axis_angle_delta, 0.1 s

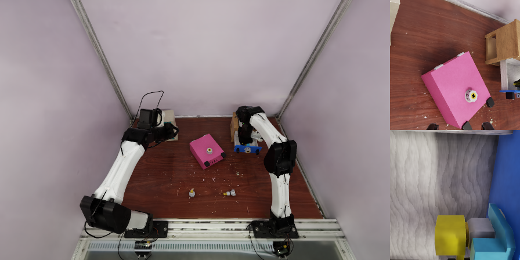R 417 -211 114, -1 -5 -100, -100 7 1, 4. L 368 174 289, 61 -46 -65, -4 -83 55, 35. Camera -112 59 873, 64 1 -77, 0 -100 -2

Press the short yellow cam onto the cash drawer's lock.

right position: -0.2 0.0 0.0; rotation: -0.49 0.87 -0.01 0.4; gripper: 1.7
left position: 0.0 0.0 0.0; gripper: 3.6
